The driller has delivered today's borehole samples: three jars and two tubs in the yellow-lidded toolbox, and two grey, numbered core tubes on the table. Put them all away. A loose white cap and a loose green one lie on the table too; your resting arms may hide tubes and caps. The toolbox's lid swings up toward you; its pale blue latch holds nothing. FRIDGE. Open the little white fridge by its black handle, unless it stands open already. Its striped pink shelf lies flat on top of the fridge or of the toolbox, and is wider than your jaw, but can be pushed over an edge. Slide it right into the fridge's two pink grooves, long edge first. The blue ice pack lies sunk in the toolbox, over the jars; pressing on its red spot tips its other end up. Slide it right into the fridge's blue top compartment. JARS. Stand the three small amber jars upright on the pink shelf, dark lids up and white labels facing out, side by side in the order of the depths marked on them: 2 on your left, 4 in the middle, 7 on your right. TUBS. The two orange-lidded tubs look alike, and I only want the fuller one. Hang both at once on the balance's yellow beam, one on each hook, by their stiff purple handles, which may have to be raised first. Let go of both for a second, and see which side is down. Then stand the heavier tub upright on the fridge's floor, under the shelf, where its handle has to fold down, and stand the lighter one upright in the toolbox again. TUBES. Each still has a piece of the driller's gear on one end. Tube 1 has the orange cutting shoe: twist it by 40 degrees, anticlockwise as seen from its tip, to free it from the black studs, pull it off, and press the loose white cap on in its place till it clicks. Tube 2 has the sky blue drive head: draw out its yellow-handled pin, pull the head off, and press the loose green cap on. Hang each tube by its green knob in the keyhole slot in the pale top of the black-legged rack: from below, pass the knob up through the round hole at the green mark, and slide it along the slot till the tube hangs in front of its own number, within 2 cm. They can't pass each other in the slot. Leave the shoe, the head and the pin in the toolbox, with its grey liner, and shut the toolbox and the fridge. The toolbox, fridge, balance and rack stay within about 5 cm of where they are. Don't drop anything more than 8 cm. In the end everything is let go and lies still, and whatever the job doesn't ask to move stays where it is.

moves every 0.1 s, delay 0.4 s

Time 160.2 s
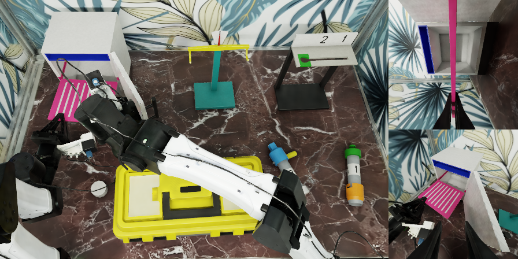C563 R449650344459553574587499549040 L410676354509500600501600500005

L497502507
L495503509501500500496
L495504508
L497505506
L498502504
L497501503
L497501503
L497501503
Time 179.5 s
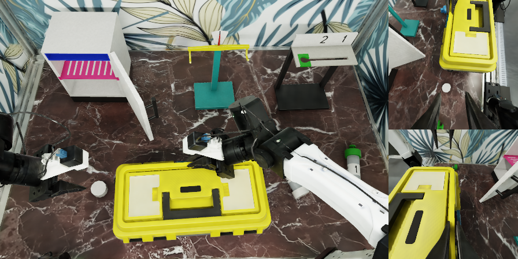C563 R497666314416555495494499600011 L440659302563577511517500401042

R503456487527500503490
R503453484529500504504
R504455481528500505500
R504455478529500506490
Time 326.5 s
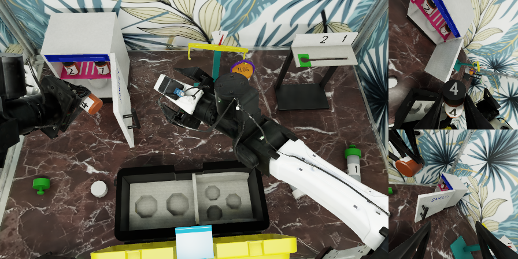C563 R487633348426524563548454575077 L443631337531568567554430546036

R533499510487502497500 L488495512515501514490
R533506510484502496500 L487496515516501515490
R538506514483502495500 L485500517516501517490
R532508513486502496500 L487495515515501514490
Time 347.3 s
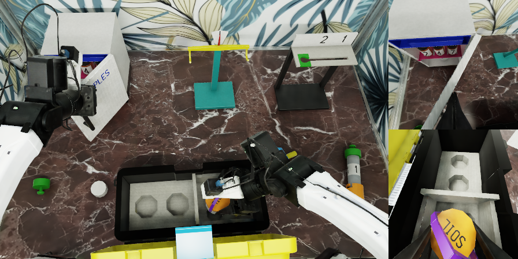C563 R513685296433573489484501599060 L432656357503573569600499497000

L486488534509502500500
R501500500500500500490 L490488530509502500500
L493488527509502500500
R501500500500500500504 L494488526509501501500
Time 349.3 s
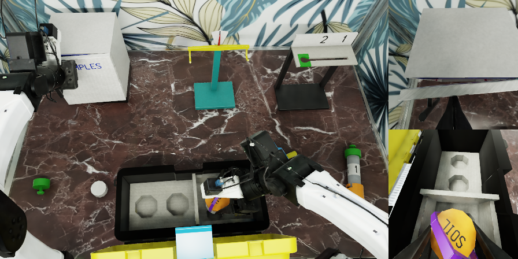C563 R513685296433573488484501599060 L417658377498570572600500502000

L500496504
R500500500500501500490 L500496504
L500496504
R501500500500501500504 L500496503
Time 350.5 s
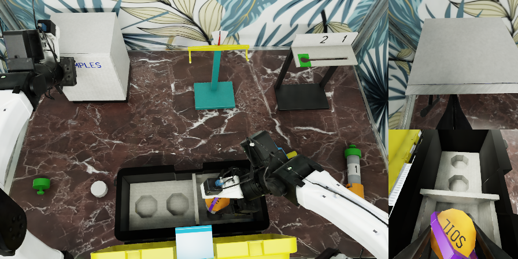C563 R513685296433573488484501599060 L417656379499567574600500501000

R500500500500500500512 L503490479502500500525
L500488469
R502488500504501503500 L500489470
R505476500508502506500 L500497473497499501500
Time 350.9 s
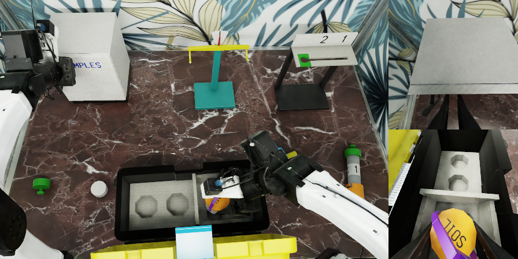C563 R513685297433573489484501599069 L416656379500567574600499501026

R509463502513504509500 L499510478493499501500
R511456503515505510500 L499520479490499500500
R510470503510505507500 L499522479490499500500
R518480504503511502500 L499522479490499500500
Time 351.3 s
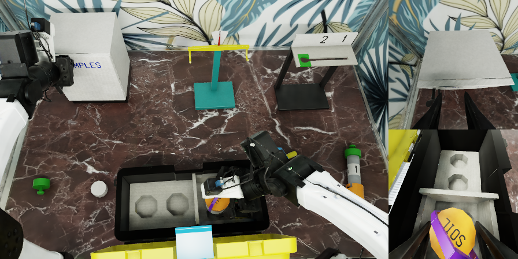C563 R513684297433573490484499599075 L417649377501560580600499500039

R526486506496517498500 L499518480491499500500
R533489508491522495500 L499510484493499500500
R534490508488523494500 L499505488495499501500
R533491508486524493500 L499505492496499501500
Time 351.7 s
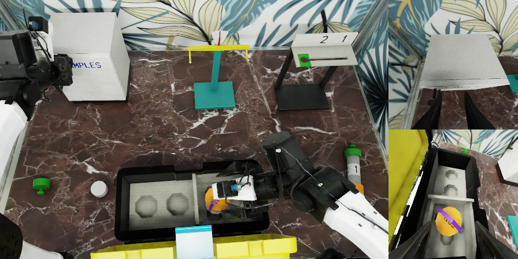C563 R516671298425566505489480597075 L417649376501560580600499500039

R533492508486524493500 L499507495497499500500
R534493507486524493500 L500506498
R535493506486525493500 L501503500
R537494507486525493500
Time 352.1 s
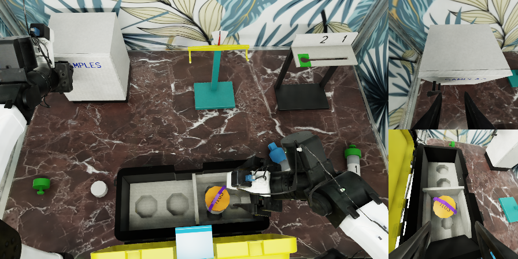C563 R525668301429569516509486599075 L417651373500563577600500500039

R539495507486525493500 L500499502
R542498508486524493500 L501499502
R544501508485524493500 L501499502
R545505507486522494500
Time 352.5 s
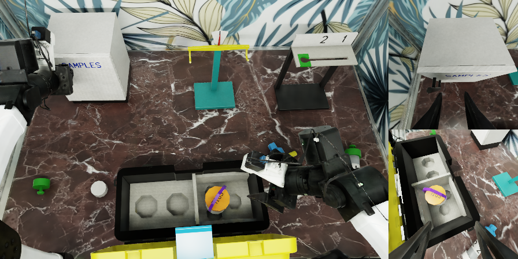C563 R535666304440576524533497594075 L417653371499566576600500501039

R545506507487520494500 L501499501
R536505505490515495500 L501499501
R535505506492513495500 L501499501
R536505506493512495500 L500499501
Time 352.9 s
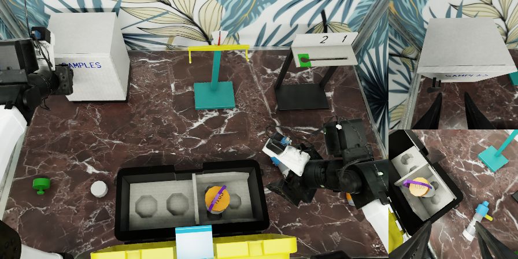C563 R549666308452583528557505582075 L417653371499566576600500501039

R541506509493513495500
R542507510493513495500
R542508510493513494500
R540508509493512494500
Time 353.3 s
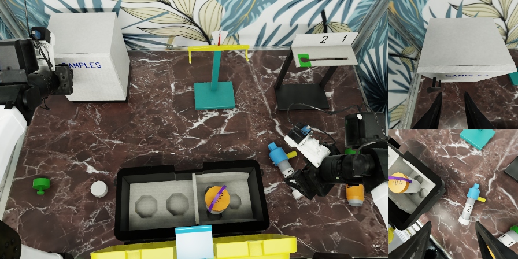C563 R561669311462588527573510568075 L417653371499566576600500501039

R541508509493513494500
R542509510492515494500
R535507509494513494500
R535508510493516494500
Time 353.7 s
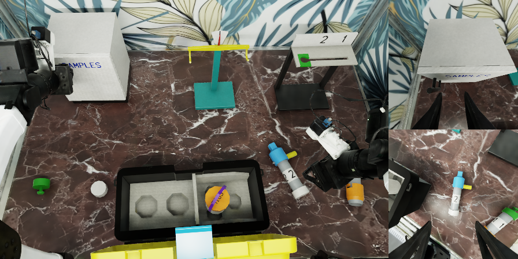C563 R575673314471592526584512554075 L417653371499565576600500501039

R538509510492519493500
R542511511491523492500
R543513511490524492500
R541512510490525492500
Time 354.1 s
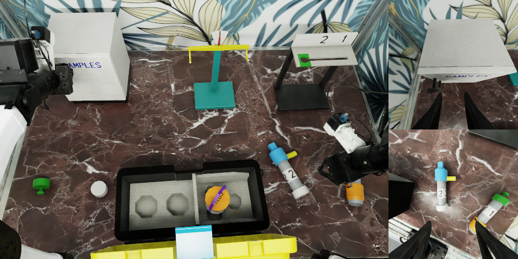C563 R587677317479595521591511540075 L417653372499565576600500501039

R541512509490526491500
R540512508490526491500
R537511507491525492500
R530508505493520493500
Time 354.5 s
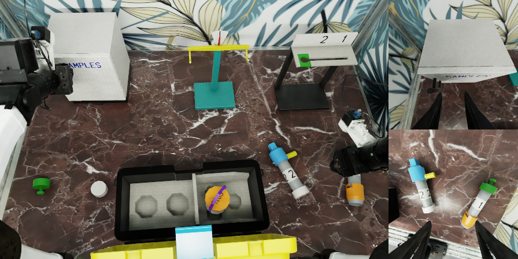C563 R598682319489598514598508520075 L417653372499565576600500501039

R522509503495515494500
R516510502497510496500
R513511502498508497500
R511512502498506498500
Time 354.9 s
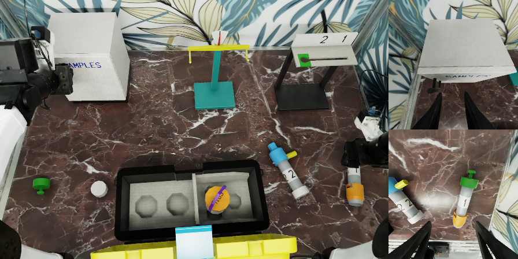C563 R608686322498600506600502496075 L417653372499565576600500501039

R509512501497505498500
R507513499497505499500
R507513498497505499500
R506513497497504499500
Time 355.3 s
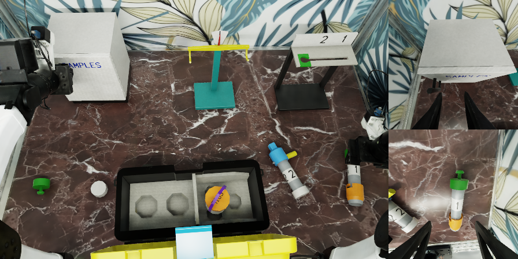C563 R612689323502600503599498487075 L417653372499565576600500501039

R506512497497504499500
R505509497497503500500
R504507497497503500500
R504505497497502500500
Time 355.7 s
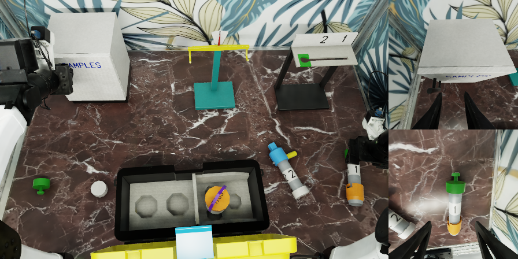C563 R614692324504600503599497484075 L417653372499565576600500501039

R503504497497502500500
R503504497498502500500
R503504497
R503503497
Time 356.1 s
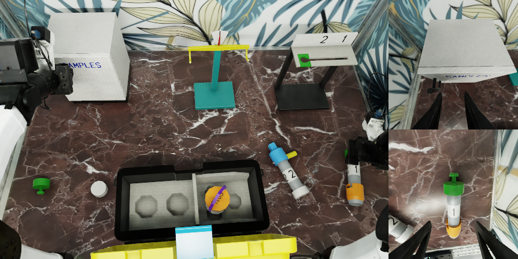C563 R614693324504600502598496482075 L417653372499565576600500501039

R502502498
hold
hold
hold
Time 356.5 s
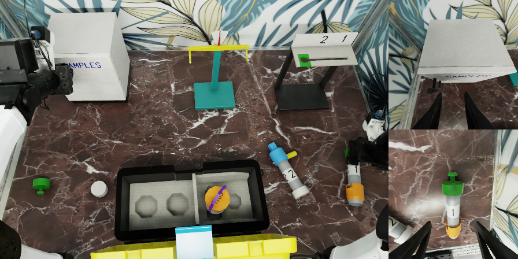C563 R615694324504600501598496481075 L417653372499565576600500501039

hold
R499507500497499501480
R498515500495499503480
R498520501493499503490
R499519502494499503500
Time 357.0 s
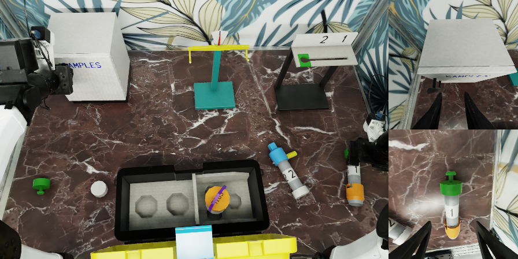C563 R615694323504600500598496480075 L417653372499565576600500501039

R500510504497499501500
R500507505499499501500
R500506506499499501500
R500507506498499501500
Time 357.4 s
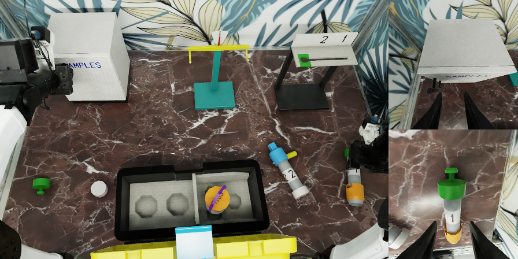C563 R615700322501600493598498481056 L417653372499565576600500501039

R500505505
R499504504499499501500
R499504504
R499506504499499501500
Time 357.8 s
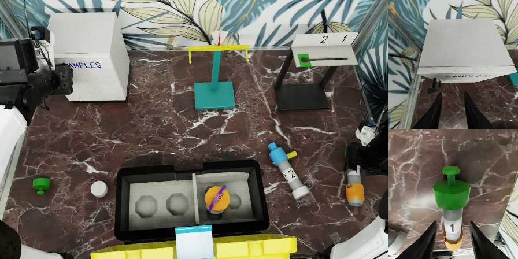C563 R615704322499599489598499481056 L417653372499565576600500501039

R499507504498499501500
R499505504
R499501504
R499498504
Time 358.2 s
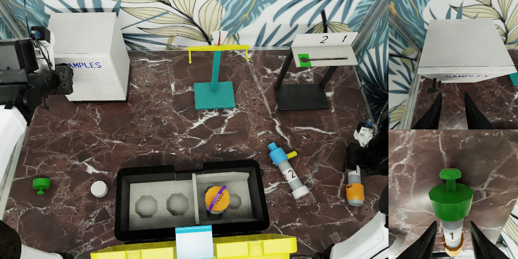C563 R615706322498599487598499481056 L417653372499565576600500501039

R499497504
R500497504
R500497504
R499498503
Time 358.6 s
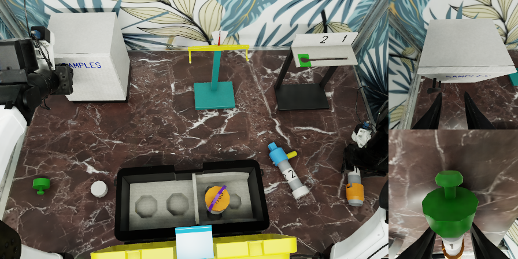C563 R615708322497599485598500481056 L417653372499565576600500501039

hold
hold
hold
hold
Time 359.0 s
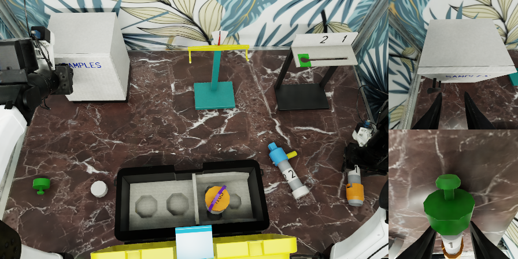C563 R615708323497599486598500480056 L417653372499565576600500501039

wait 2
R499500499499500501460 L501500500500500500525
R499500499499500501460 L500500500499500500525
R500500499499500501478 L500500500500500500513
R500500499500500500485
R500500499500500500485
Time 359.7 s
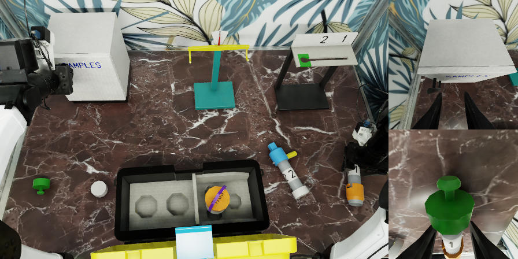C563 R615708323498599486598500481046 L417653372499565576600500501045

R500500499500500500485
hold
hold
R500487499503500498490
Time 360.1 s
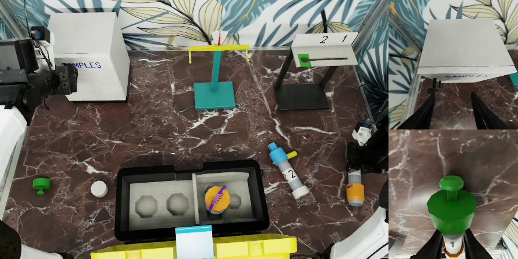C563 R615708323497599486598500481031 L417653372499565576600500501063

R500473500507500497490
R499458499505500498490
R497446499502501500490
R496443499499501502490
R483451498498505505490
R468459493497508508490
R458464490497511511490
R453466493499513512490
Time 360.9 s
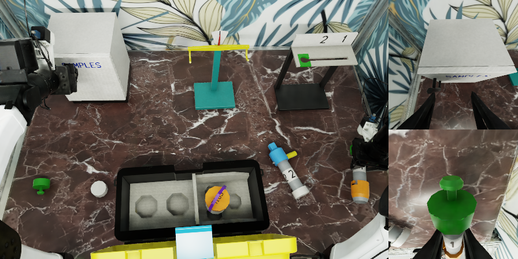C563 R615698324498599488598499481031 L417653372499565576600500501063

R452466496502515512490
R452468497503516511490
R450469499503517512490
R450470499502517513490
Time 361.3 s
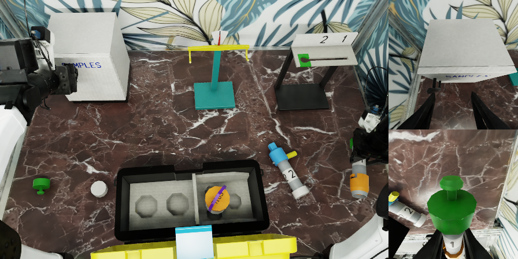C563 R608689324491598484597504475031 L417653372499565576600500501063

R450472499502517513490
R450472500501516514490
R449471501501516514490
R449471502500516515490
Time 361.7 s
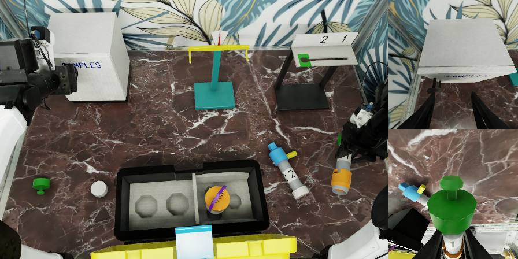C563 R595682324480597486592514463031 L417653372499565576600500501063

R463476502501513512490
R463475505501512512490 L509500495499502500500
R461473507501511513490 L518500490498504500500
R453470510501511514490 L527501485497506500500
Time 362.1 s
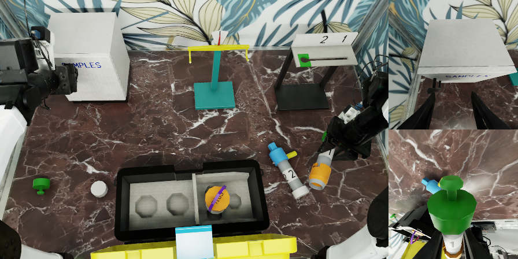C563 R581677324468594488584522451031 L417653372499565576600500501063

R462474507501509512490 L523499486498505500500
R463474508500509514490 L528497483498506500500
R462473510499509515490 L531498480497507500500
R455471513499509517490 L539500475496508500500
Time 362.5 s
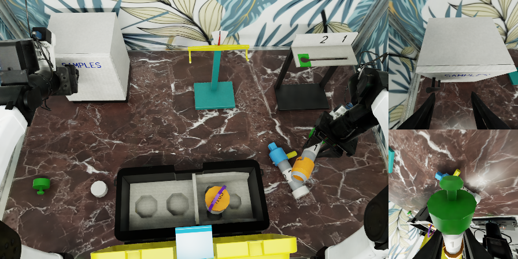C563 R571674326459591490577528443031 L418654371500566575600500500063

R463478510498507514490 L530500480497507500500
R463480512496506516490 L529501479496506500500
R462480516496506517490 L530502478496506500500
R455477519496506519490 L536502474495508500500
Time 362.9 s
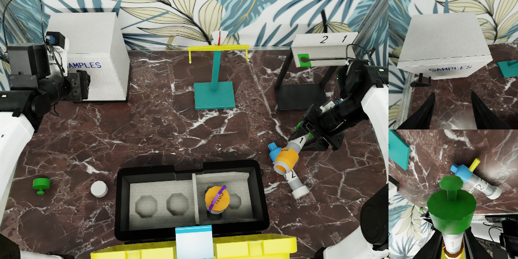C563 R560668329450586492570535437031 L427653366506567574600499493063

R464479513497504516490 L529501479496506499500
R463477515497505516490 L527500480496506500500
R462476518497505517490 L529502478496506500500
R455474520496505520490 L536503474495508500500
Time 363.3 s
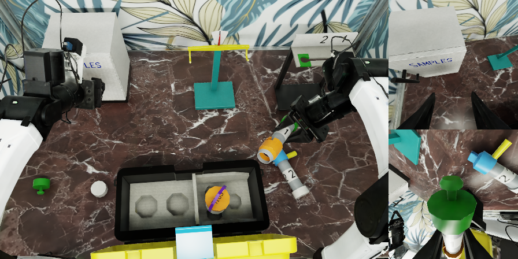C563 R550665332441580491563539433031 L438653361512569571599499485063

R464478515498503517490 L529502478496506500500
R464483514496503517490 L526501479496505500500
R462486515495503517490 L528502478496505500500
R455487517493503519490 L534502475496507500500
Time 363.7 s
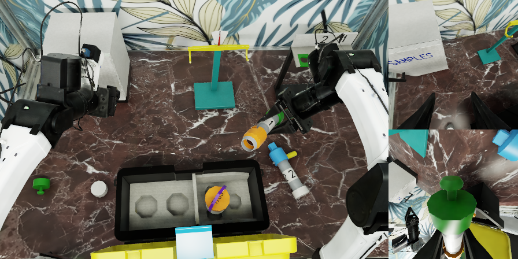C563 R540661337432573489556542428031 L448653355518571568597498477063

R464487513495502516490 L527500479497506500500
R468494509494502515490 L525500479497505500500
R471501506492501514490 L527500478496505501500
R468509504490500514490 L534500475496507501500
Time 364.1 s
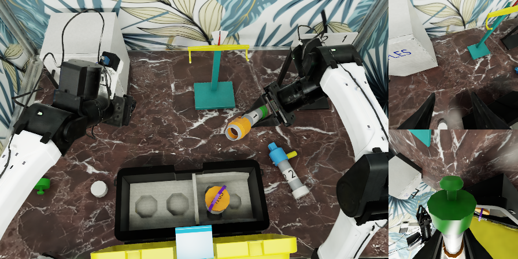C563 R530660340425564486550542424031 L459654349524573564595496469063

R474508502491499512490 L526498481497506500500
R478514499490498511490 L525496483497505500500
R480517496489498510490 L528495483498505500500
R479525493487497510490 L537495479497507500500
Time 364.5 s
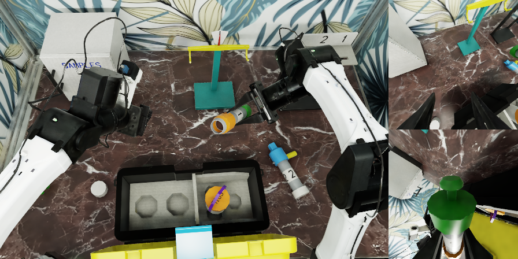C563 R522662342420557482546539420031 L469655343529575559592495462063

R482517493490498509490 L529498484497506500500
R482518493490497509490 L527501486496505501500
R483516494491498509490 L527502485496505501500
R483519494490497510490 L532501483496506501500
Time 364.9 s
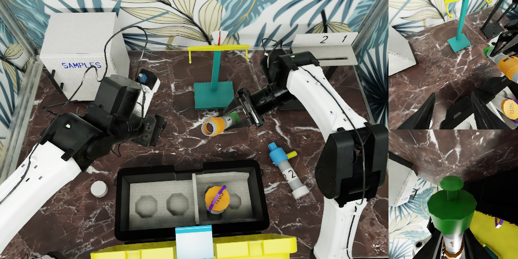C563 R516671341418551473546530416031 L478654337534576555589493455063

R484517493490497509490 L530501483497506501500
R488505495494499509490 L523504490497503501500
R491492498497500508490 L517507496498502501500
R492483501500501508490 L515508499
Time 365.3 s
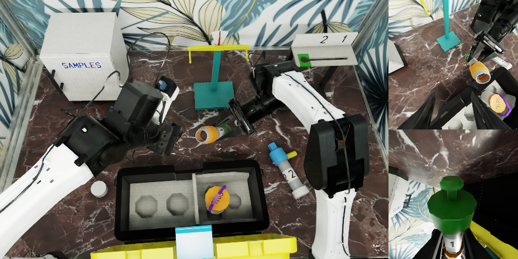C563 R512681339419546464549520415031 L487654331538578550585491449063

R493483501500501508490 L514507500
R493484500500502507490 L514504501500501500500
R494485500499502507490 L514503502
R495486500499501506490 L514503502500502500500
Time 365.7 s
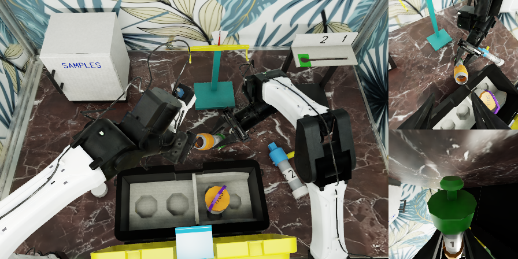C563 R511688337419543459551515415031 L494656328540579546583490445063

R496489500500501505490 L515503502
R497491500500501503490 L514501502
R499495500 L512498502
R500497500 L509496502
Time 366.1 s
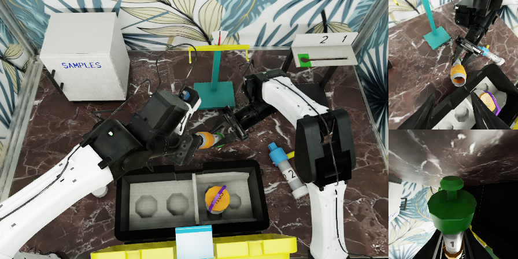C563 R510687337418540460550516415031 L497658327540580544583490445063

R501498500 L508496502
R501498500 L508496502
R501498500 L508497502
R501498500 L506497501
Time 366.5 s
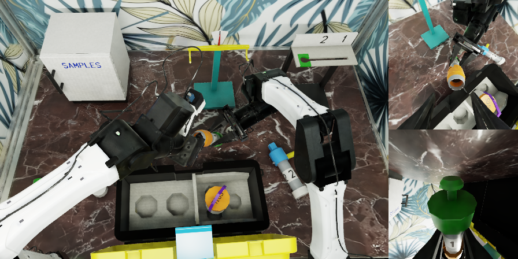C563 R509685337416536460548517414031 L498660327540581543582490444063

L503499501
hold
hold
R501502500
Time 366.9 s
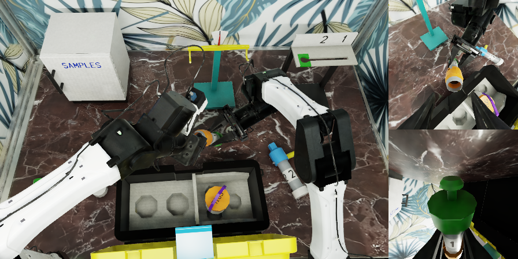C563 R509685337416536460548517414031 L500659328541580544582489443063

hold
hold
hold
L505507504499500501500
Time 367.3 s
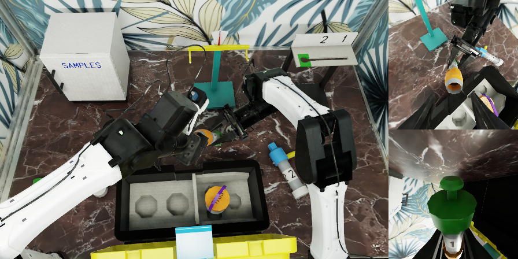C563 R509684337416536460548518414031 L500659328541580544582490443063

L509513508498500502500
L508513507498500502500
L507514506497500502500
L505512505498500502500
L505511506498500502500
L503509504
L502508503
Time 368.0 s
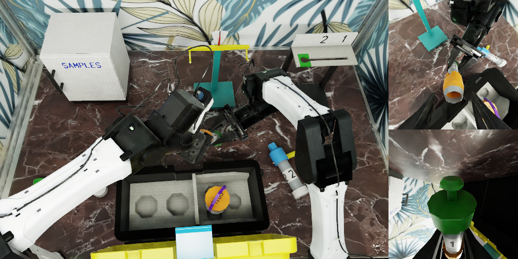C563 R509684337416536460548518414031 L503663330539582543582490443063

L502507503499500501500
L502507504498500501500
L502509504
L502509504498500502500
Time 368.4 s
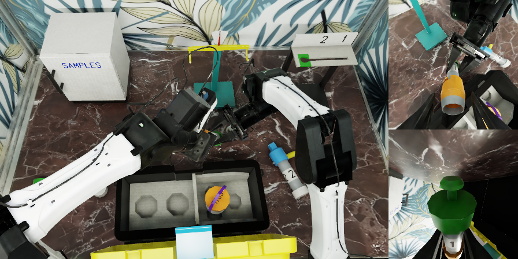C563 R509684337416536460548518414031 L505666331537583541582491444063

L501509503
L500506502
L498504501
L498502500
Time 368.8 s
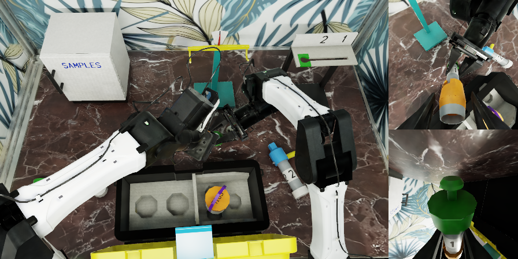C563 R509684337416537460548518414031 L506668333537584540582491444063

L498502500
L498502500
L498502501
L498502500
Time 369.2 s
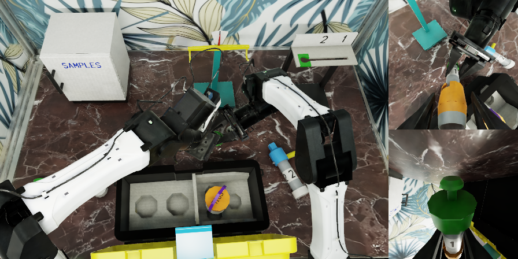C563 R509684337416537460548518414031 L506669333536585540582491444063

L498502500
L499502499
L499502499
L499502499
L499502499
L499502499
L499502499499500501460
L499502499499500501460
L500502499499500501475
L500501498499501500479
L500501498499501500479
L500501498499501500479
hold
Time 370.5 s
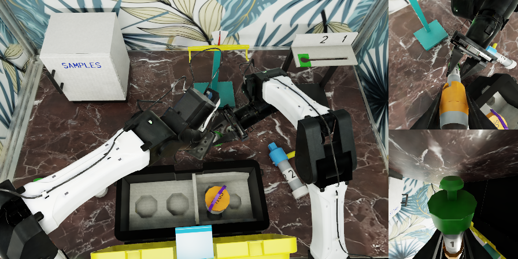C563 R509684337416537460549518414031 L506670334535585540583492444042

hold
L500501499497497499490
L500501499496493497490
L500501499493487494490
L500500499491481492490
L500500499490478490490
L500500499489476489490
L500500499489476489490
